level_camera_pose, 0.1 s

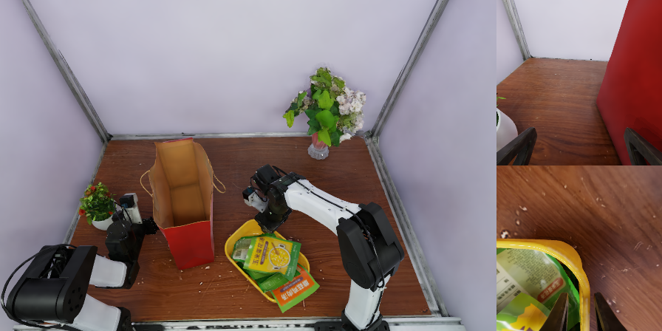R 55 818 401, -17 98 2, 69 10 72, 29. L -339 789 457, -4 24 97, 100 -5 5, 93. Camera 886, -1 78 62, 100 1 0
R514704350483598502569510572029 L415697364496524597600495505093

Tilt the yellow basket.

R513708351483598502570511571028
